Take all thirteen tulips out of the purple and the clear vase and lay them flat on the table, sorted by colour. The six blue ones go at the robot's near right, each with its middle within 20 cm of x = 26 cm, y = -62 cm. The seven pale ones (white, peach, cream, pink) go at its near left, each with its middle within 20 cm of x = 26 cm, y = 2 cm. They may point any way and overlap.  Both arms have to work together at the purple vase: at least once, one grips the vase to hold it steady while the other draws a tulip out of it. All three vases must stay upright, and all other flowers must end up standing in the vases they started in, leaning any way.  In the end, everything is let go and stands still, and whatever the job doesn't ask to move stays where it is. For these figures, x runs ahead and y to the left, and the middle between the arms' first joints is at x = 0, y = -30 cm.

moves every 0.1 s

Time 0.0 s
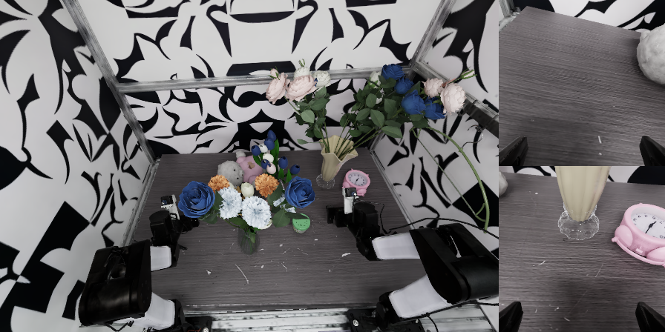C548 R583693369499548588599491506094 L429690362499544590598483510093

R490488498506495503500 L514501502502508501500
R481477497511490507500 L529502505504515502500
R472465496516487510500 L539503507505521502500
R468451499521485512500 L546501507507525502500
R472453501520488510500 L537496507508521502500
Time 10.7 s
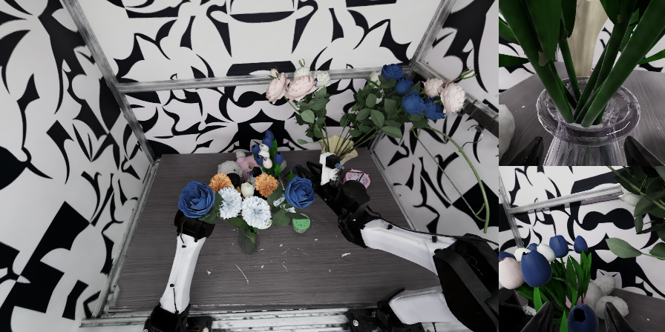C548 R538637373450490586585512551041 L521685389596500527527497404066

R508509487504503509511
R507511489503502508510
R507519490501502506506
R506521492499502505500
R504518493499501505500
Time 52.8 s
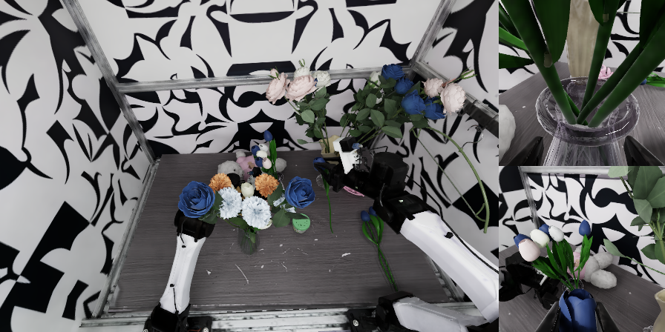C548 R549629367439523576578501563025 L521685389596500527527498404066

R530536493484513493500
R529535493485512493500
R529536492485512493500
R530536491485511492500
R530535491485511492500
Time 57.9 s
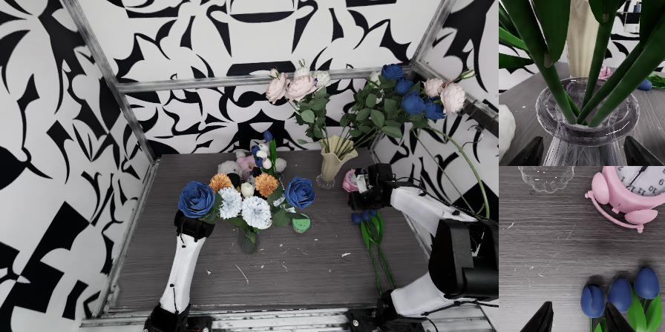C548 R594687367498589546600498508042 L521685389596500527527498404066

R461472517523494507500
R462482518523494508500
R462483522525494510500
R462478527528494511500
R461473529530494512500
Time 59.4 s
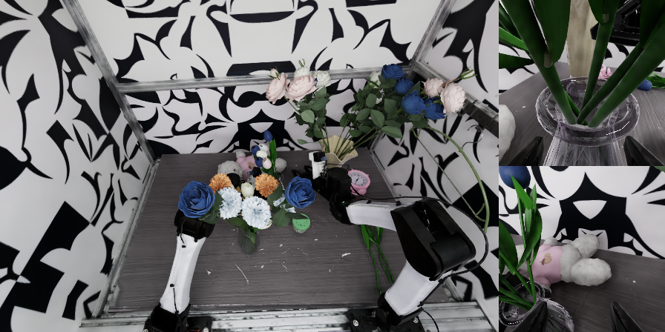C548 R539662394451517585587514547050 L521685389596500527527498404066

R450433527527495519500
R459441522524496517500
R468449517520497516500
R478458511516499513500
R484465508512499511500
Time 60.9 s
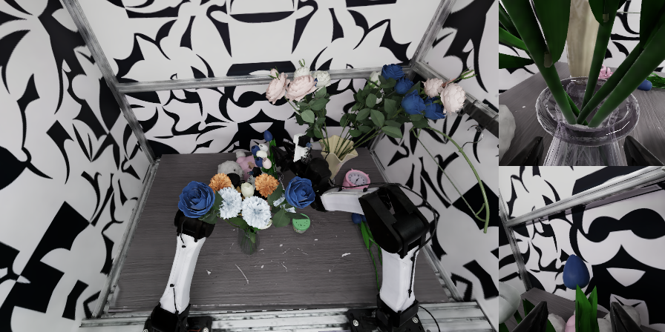C548 R520640403446481582580517557050 L521685389596500527527498404066

hold
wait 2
R490499511501500498495
R479497521502501497495
R477498523502501496495
R478504524499501495495
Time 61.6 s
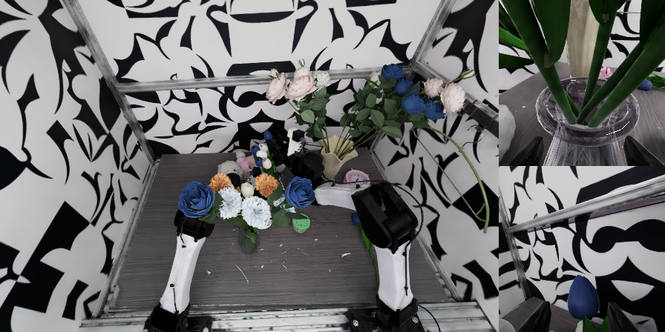C548 R515636408446476580580515558044 L521685389596500527527498404066

R482507526497501495500
R487507525497502495494
R491509519497501496494
R494513511496501495494
R495513507496500496494
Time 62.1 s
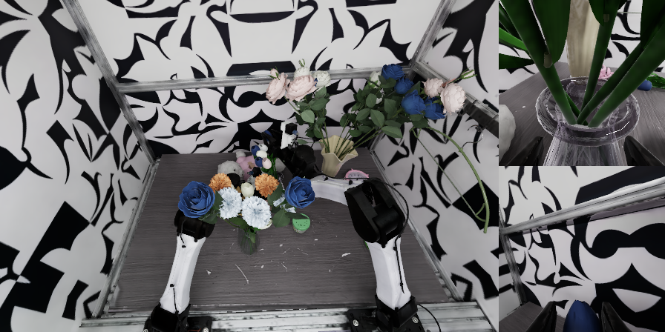C548 R511635415446476581580514558035 L521685389596500527527498404066

R496513505496500496494
R497512504497500496494
R498510503498500497494
R498509503498500497494
R498509502498500497494
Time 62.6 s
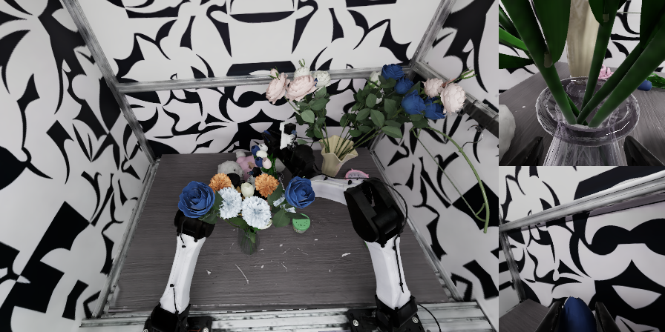C548 R510636416446478581581515557025 L521685389596500527527498404066

R498507502498500497494
R499507502499500498494
R499507501499500498495
R499507501499500498507
R504498498502501501500
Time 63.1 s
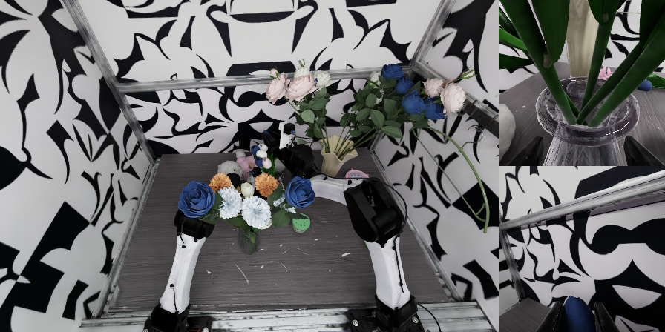C548 R510636416446479581581514557024 L521685389596500527527497404066

R509490495505502504500
R511476492508502506500
R514462488512502508500
R514443479517502509500
R515425470522501510500
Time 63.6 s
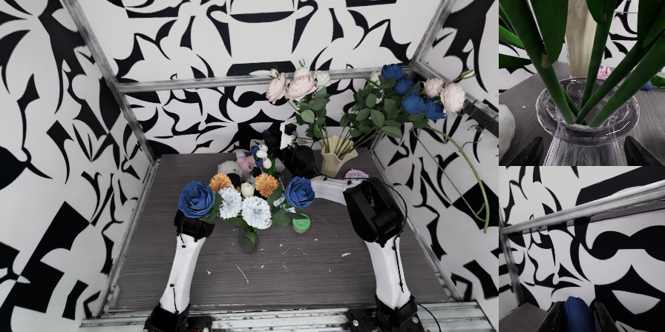C548 R511634415447474581581512557024 L521685389596500527527498404066

R515429472520501509500
R515434475517501509500
R516428467519500509500
R517423458521500509500
R515431462518500508500
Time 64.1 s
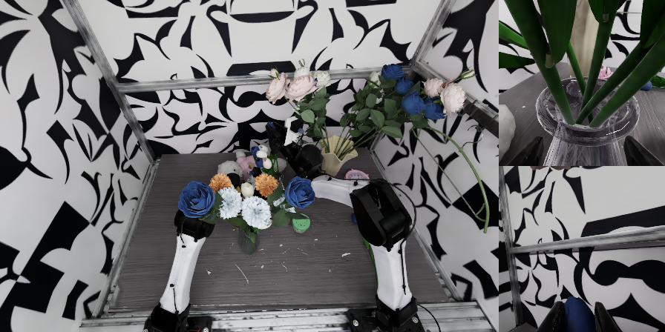C548 R513620409449460576581508558024 L521685389596500527527498404066

R516424453521499508500
R513439461517499507500
R515438454518498507500
R516435446520498507500
R514444452517498507500
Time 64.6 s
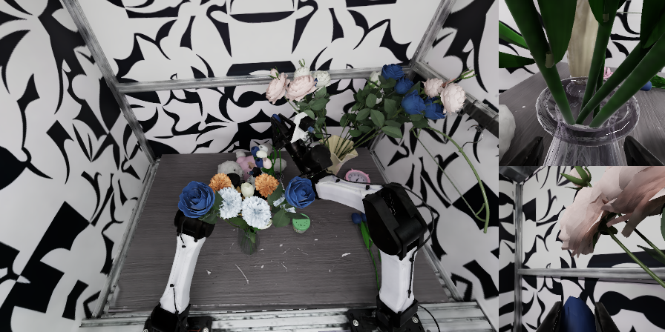C548 R517605399451447569581502559024 L521685389596500527527498404066

R516437444519497507500
R516441444518497507500
R517447443517498506500
R516451448516498506500
R514459455514498506500
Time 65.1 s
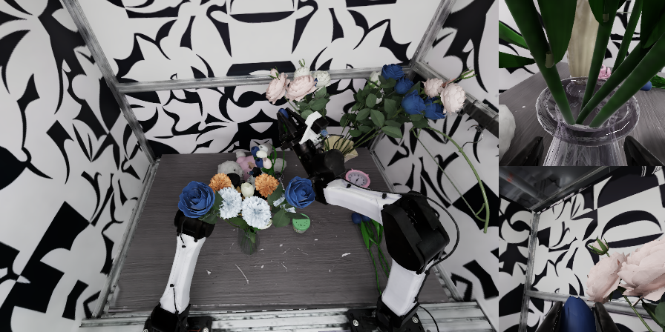C548 R520591386452436560580497560024 L521685389596500527527498404066

R511469467511498505500
R509477475508498504500
R508481480506498503500
R508483481505498503500
R508483482505499503500
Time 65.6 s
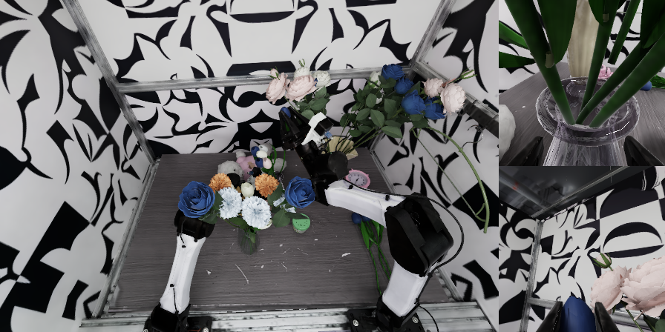C548 R521588382453432557580495560024 L521685389596500527527498404066

R508483482505499503500
R507482484505499503500
R505486488503499502500
R502494494
R499502500
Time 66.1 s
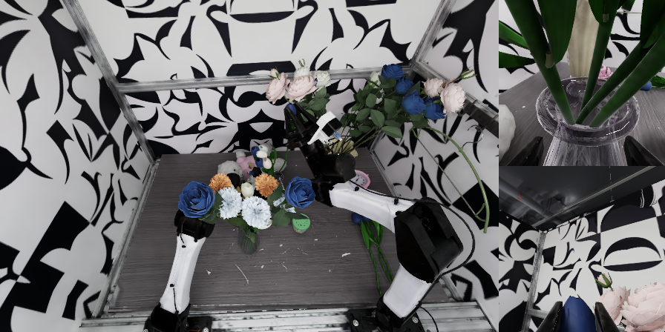C548 R523582376455428552579494561024 L521685389596500527527498404066

R498506504
R498506504
R498505504
R498505504
R498504504
R498504504
R499503503
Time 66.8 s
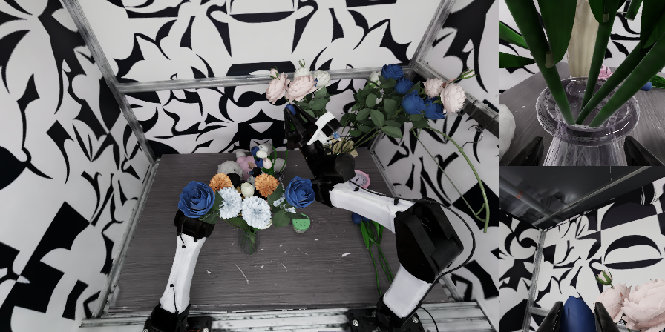C548 R523583377454429553579495561024 L521685389596500527527498404066

R499502502
R499502502
R499502502
R500501501
R510512501496501494500 L500500500500500500520
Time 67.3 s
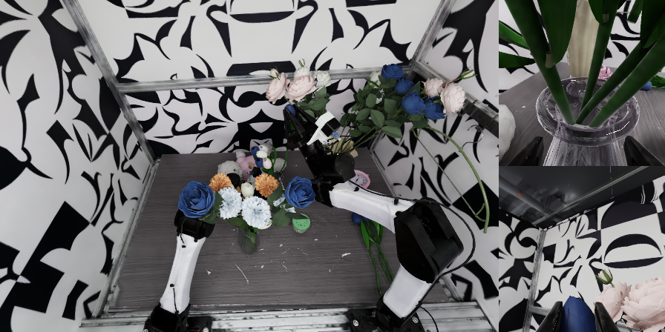C548 R523583377454429554579495561024 L521685389596500527527497404069

R520523500491503489500 L501500500500500500520
R526532497485505488500 L500497501502500499513
R533525493483507491500 L501493502504500499500
R532522490484508494500 L500492502504499498500
R530527492484509494500 L501492502504499498500
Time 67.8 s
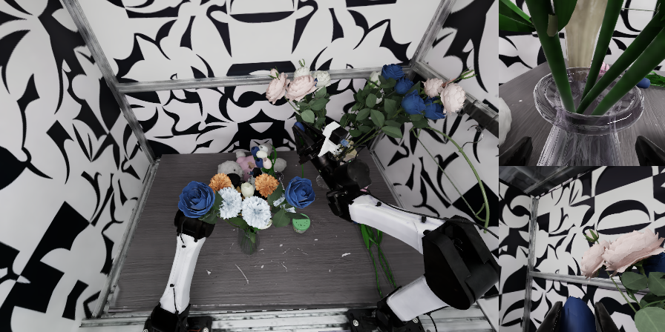C548 R530596376448447567580496559024 L521687389596502527527494404085

R531535497483510494500 L494492500504499498500
R531538499483511493500 L487494498504499499500
R532537498484511493500 L473496494
R532534496485511493500 L463496491
R532533494486511493500 L453490492
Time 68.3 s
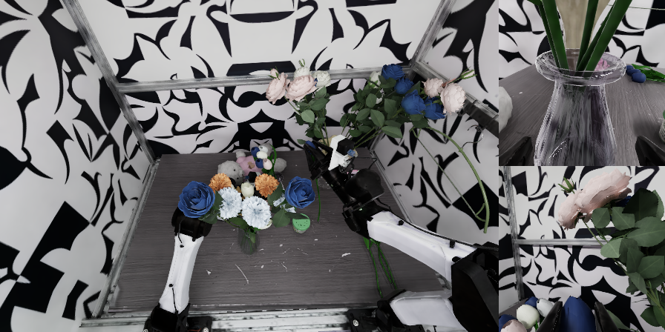C548 R541614374452472583586502551024 L515690386596502527527493404085

R532533494486511493500 L452483493504500499500
R532534494486511493500 L455478491505498499500
R532535494486510492500 L458478489505495500500
R532536494486510492500 L459481488503489503500
R532536494486510492500 L458483490502484505500
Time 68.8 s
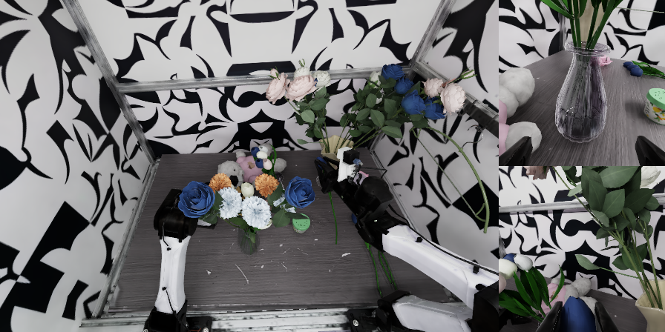C548 R550628372458493591591503542024 L499688381595503532532492406085

R531536493486509492500 L458485494502479506500
R530535493486509492500 L458488498500476507500
R530535492486508493500 L458493500498473508500
R530535492486508493500 L458495501497472508500
R530536491486508493500 L457494501496472508500
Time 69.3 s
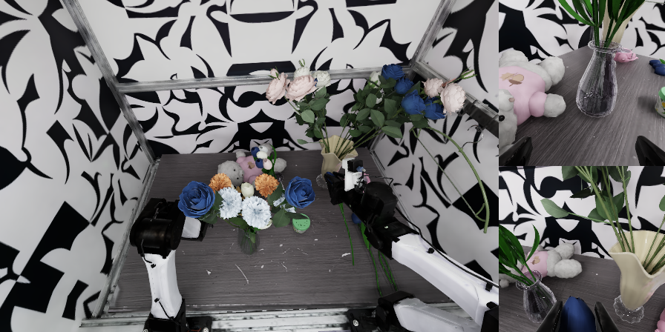C548 R562646369469518593595503531024 L484684375581512557558492419085

R528536491486507493500 L455495500495471508500
R528535491487507493500 L453492498495471508500
R528535492487507493500 L451490497494471508500
R525531493489506494500 L451485495496473507495
R522526494490505495500 L452482492496475505495
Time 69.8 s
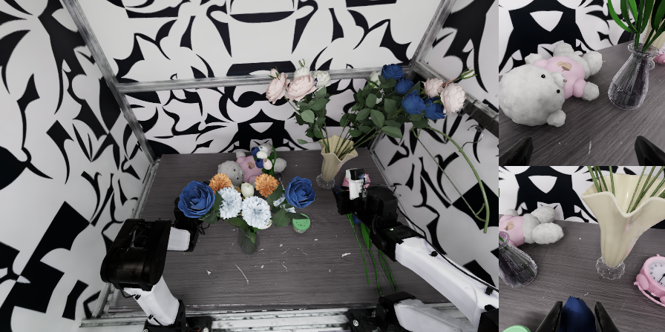C548 R572661365478539589597502523024 L469677371559520579581494441083

R520523495492504496500 L454483489496477504500
R519523496492504496500 L456483487496478503494
R518525496492503496500 L456483485496479503495
R517525497492503496500 L456484483496479502495
R512516498495502497500 L467493488495484501500
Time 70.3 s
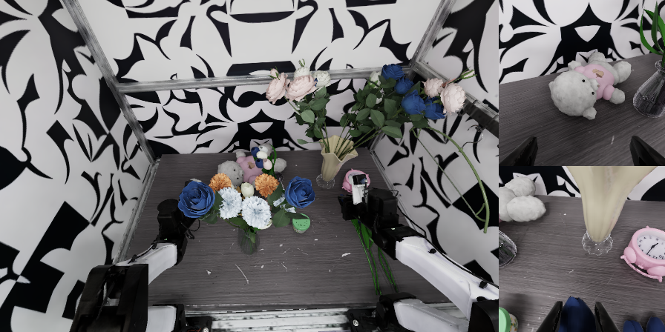C548 R578671364485550585599501517024 L457666366540520589591497460076

R511516499495502497500 L468495488495485501495
R512517499495502497500 L466495486494484500494
R516521499494502497500 L460488482495481500494
R512515499496501498500 L469490486497485500500
R511515500496501498500 L469492486496485500494
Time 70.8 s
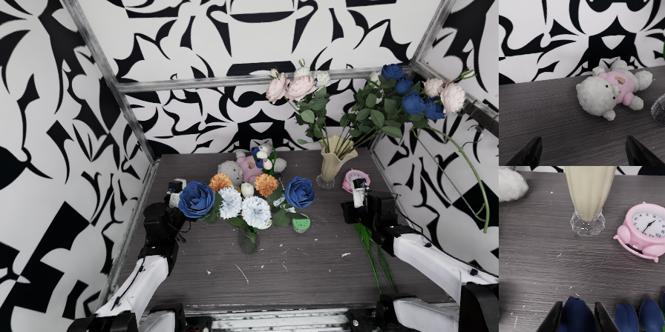C548 R583680362490560579599500513024 L446657360523519595597498477067

R511516501496501498500 L466495485494484500495
R513522501495502498500 L460486482496481500495
R511515501497501498500 L469486487498485501500
R509514502498501498500 L469483488498485500494
R510513505499501498500 L466480487498484500494
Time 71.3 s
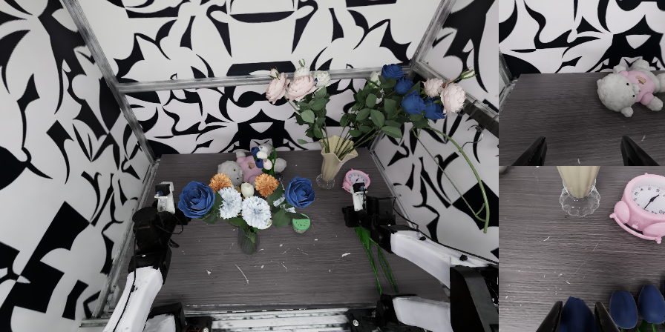C548 R586689361493568573599500510024 L436654354507523597600497494059

R512519506498501498500 L460472484499481500495
R513522507498501498500 L459466482501480501494
R511521509499501498500 L459468481500480501494
R510521509499500498500 L459472480499480501495
R507512508 L469481484499485500500
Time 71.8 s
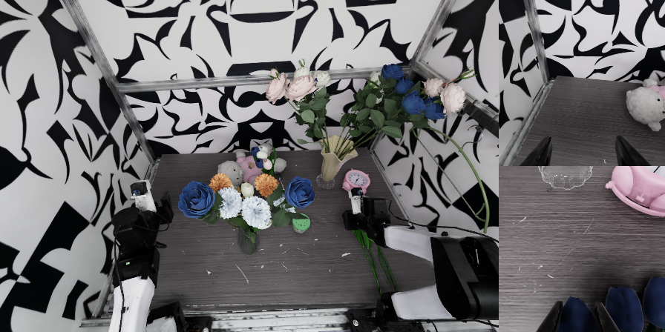C548 R590700361495574567600500508024 L423643348487521597599498513051

R506507510504500499500 L470480484499485500494
R504504511505499499500 L469478483499485500495
R504505511504499499500 L466473481500484501495
R504503510504500499500 L471472483501486501500
R504498509505499499519 L476477485501488501495
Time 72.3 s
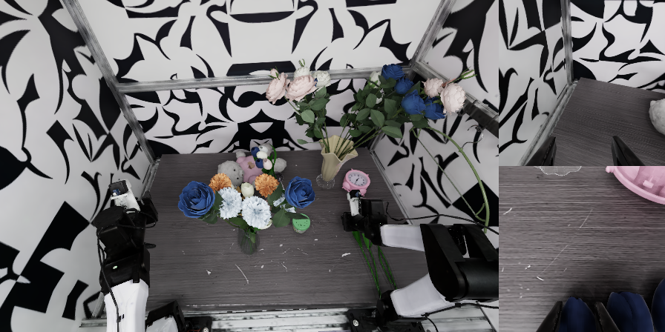C548 R591706362496576565600500507027 L412636343470522593595499531044

R503494509506499499519 L479482487500489501500
R503494507505499499512 L481484487500490501500
R503495506504499499500 L483484488501491501500
R503496505503499499500 L485484490502492501500
R503496505503499499500 L487484491502493501500
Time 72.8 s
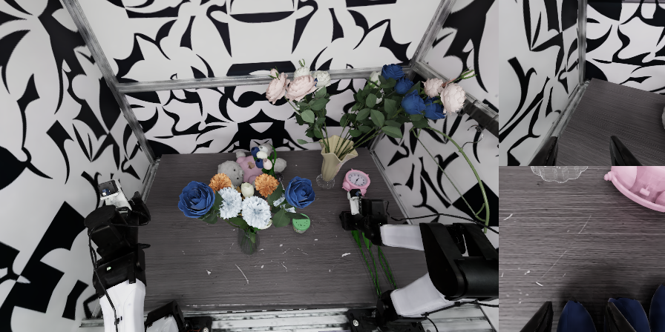C548 R591705363496574567600499507042 L408633340463523590592499538041

R502497504503500499500 L488484491502493501500
R501498503 L488483491502493501500
L488483491502493501500
L489484491502494501500
L491486492502495501500
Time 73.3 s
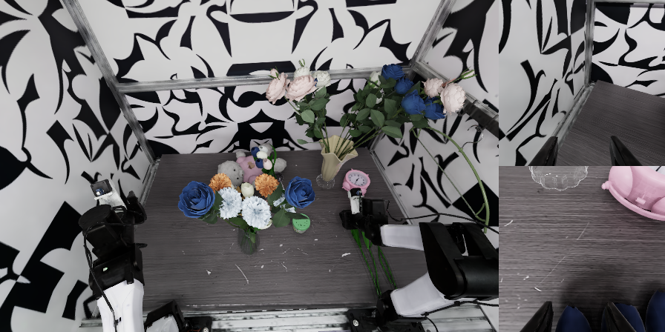C548 R591704365496572569600498507042 L405631339459522589591499542041

L493488493502496501500
L495489495502497501500
L495488495502497502500
L496490496502497501500
L497493497
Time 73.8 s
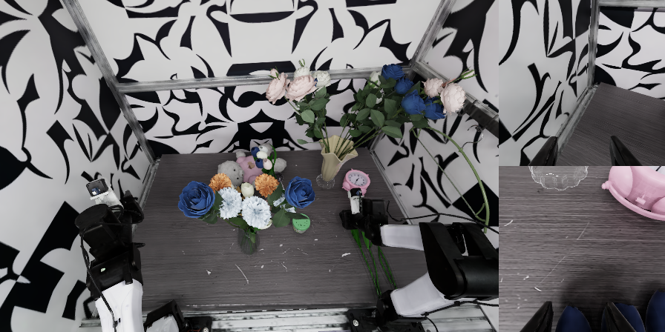C548 R591704364496572569600498507042 L404629338457521588590499544041

L498497498
hold
hold
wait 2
R498485494500499501500
R496469488501499501500
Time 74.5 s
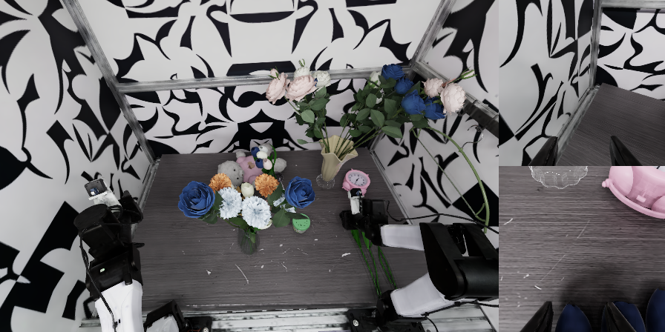C548 R591704364496573568600498507042 L403628337456521587589499545041

R483453479506498501500
R471446472511497501500
R462465468511497502500
R463485469509498502500
R467499475509501503500
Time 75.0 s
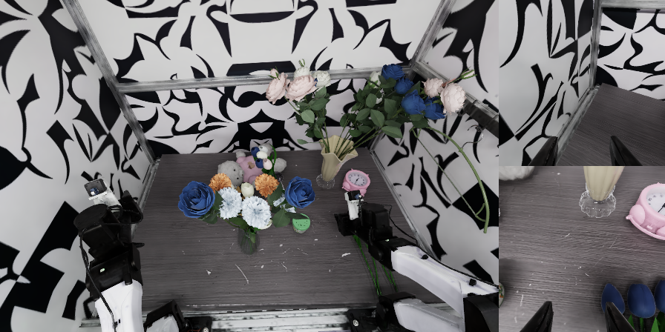C548 R579687355489561578599499515042 L403628337456521587589499545041

R469500480511502503500
R469491487517503504500
R469483492521504505500
R469476494523504507500
R469472495525505508500
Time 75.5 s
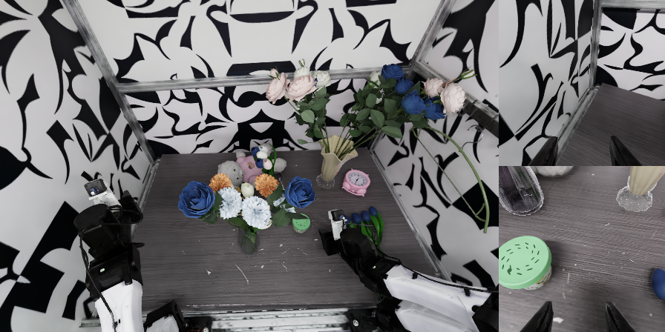C548 R563692344482553583597497524042 L403628337456521587589499545041

R465460490526504510495
R461448485527503512495
R459436482526502515495
R462434480523502515500
R463434479521502515495
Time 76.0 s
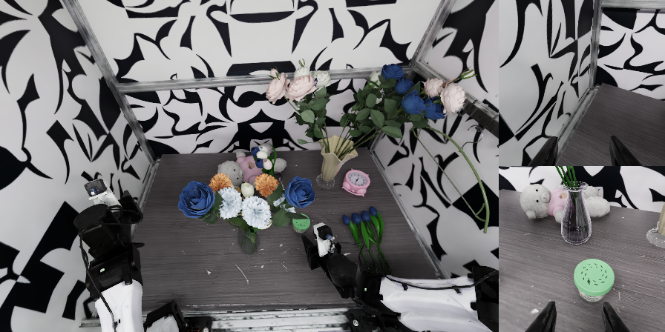C548 R541678332467526591594497535035 L403628337456521587589499545041

R461433479519501516500
R460435478518500515500
R459437476517499514500
R458437475516498514500
R457436474515497515500
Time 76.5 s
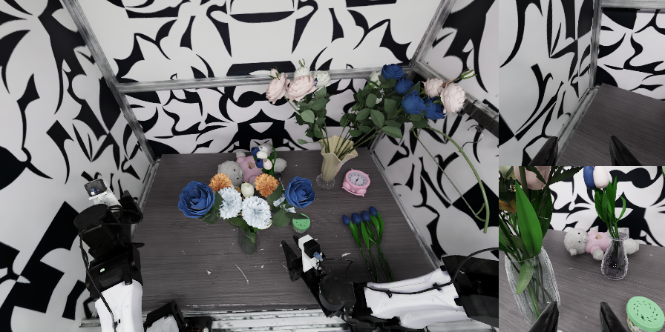C548 R521660320455503589589501545033 L403628337456521587589499545041

R465441478513497515500
R473449481510498514500
R483459487508499511500
R486466490506499509500
R493476494504500507500
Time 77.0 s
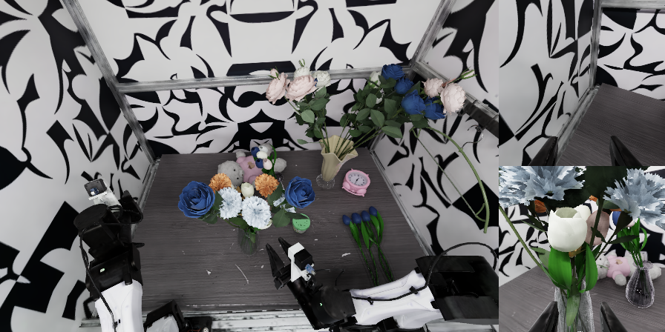C548 R510646313451489586586505550033 L403628337456521587589499545041

R496483497502501505500
R499488498501501504500
R499489499501501503500
R499490499
R498491499
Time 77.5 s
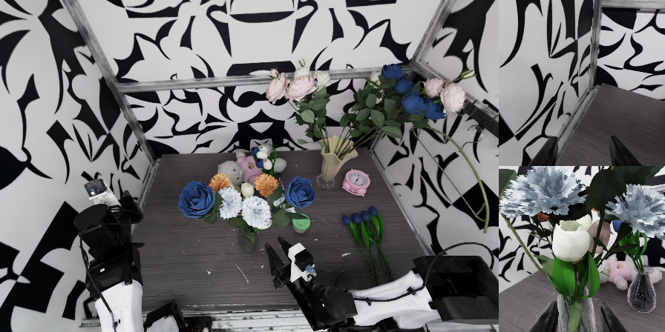C548 R510644313451486586586507550033 L403628337456521587589499545041

R498493499
R499496499
hold
hold
hold
R490498511500500499495
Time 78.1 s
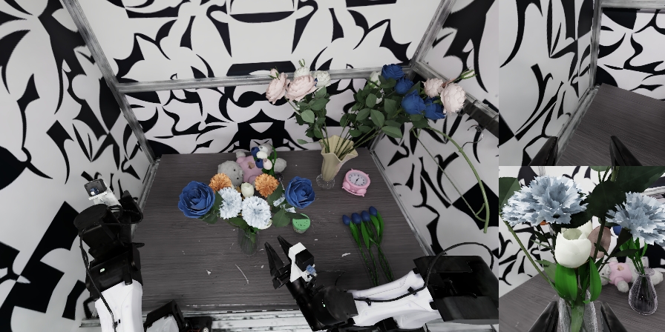C548 R509642312452485586587508549032 L403628337456521587589499545041

R480496522500500499495
R479497522
R480501524500498497500
R481503523500497497500
R483503521500497497495
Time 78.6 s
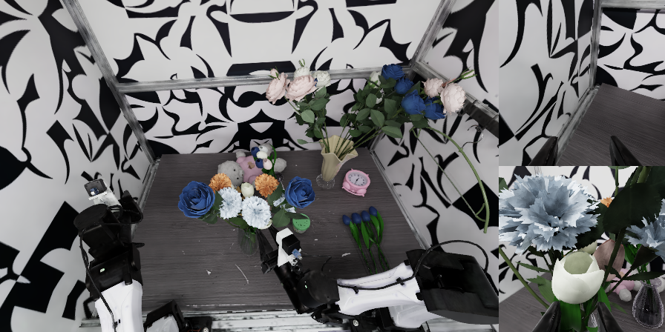C548 R503640322454484588588507547027 L403628337456521587589499545041

R486503516499497498495
R491504508499496498495
R493504504499497499495
R496505503499498499495
R497504503499498499495
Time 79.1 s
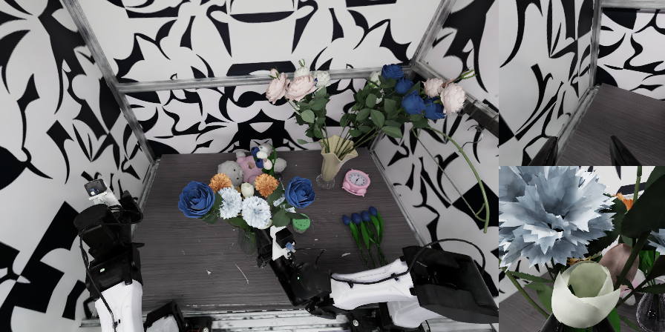C548 R500640324452485587587506549018 L403628337456521587589499545041

R498503503499499500495
R498503503499499500495
R499502502499499500495
R499502501500499500495
R499501501500500500495
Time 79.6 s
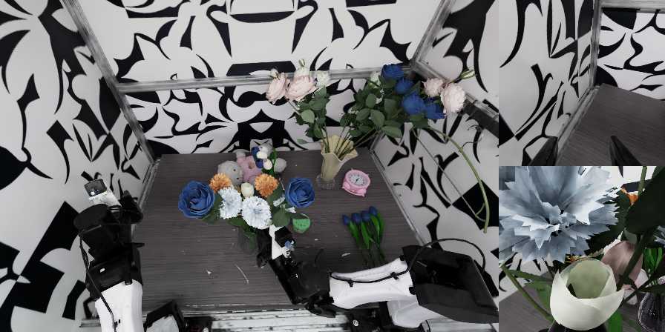C548 R500641324451486586586506550009 L403628337456521587589499545041

R500500501500500500495
R501500500500500500495
hold
hold
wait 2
R504491498502501500508
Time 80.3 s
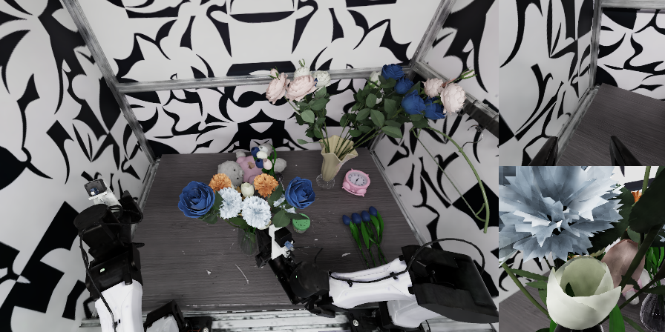C548 R499641324451486586586507551003 L403628337456521587589499545041

R507483495504502501500
R514471491506501504500
R521460487507501508500
R521447483508503505500
R516442479508504500500
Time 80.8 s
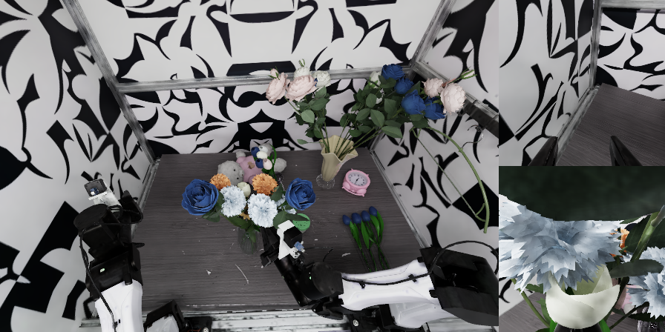C548 R503629321452478585586507550004 L403628337456521587589499545041

R508446478509504495500
R501452479509503491500
R498467482508501488500
R496477485507499487500
R498486490505500490500
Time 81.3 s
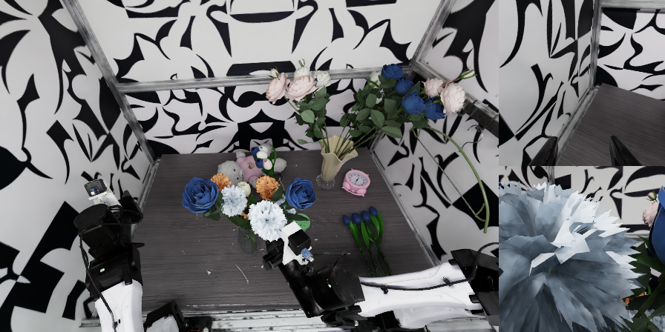C548 R503613314451473583586498550004 L403628337456521587589499545041

R500492494503500493500
R500496497502501494500
R501497498502501495500
R502496498502501496500
R502496498502501497500
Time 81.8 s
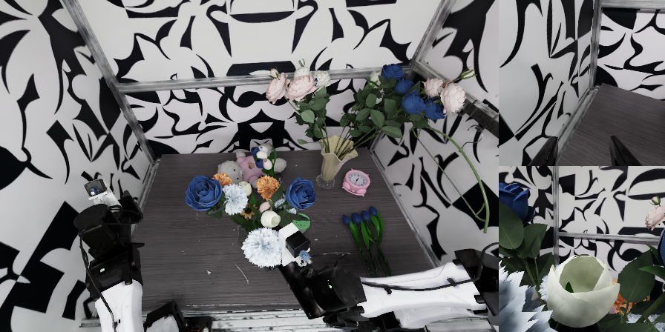C548 R503613313450474582586494551004 L403628337456521587589499545041

R502496499
R502497499
R501498500
hold
hold
